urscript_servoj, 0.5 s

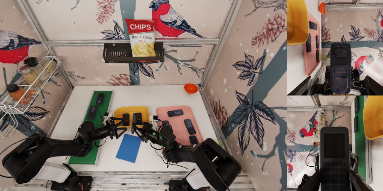R joints 40 81 17 65 -25 90, 241 -16 189, 43 90 0, 0 0 -100, 46. L joints -29 81 16 64 36 -91, 254 46 183, 42 -91 -2, 2 -2 100, 86. Camera -131 -86 847, 68 4 -74, 4 -100 -1
servoj([0.6921, 1.4202, 0.2959, 1.1276, -0.4315, 1.5685]) # right
rq_move(123) # right
servoj([-0.5060, 1.4050, 0.2793, 1.1154, 0.6331, -1.5806]) # left
rq_move(8) # left

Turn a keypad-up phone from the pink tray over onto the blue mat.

rq_move(154) # right
servoj([-0.5091, 1.3941, 0.2789, 1.1375, 0.6298, -1.5816]) # left
rq_move(6) # left
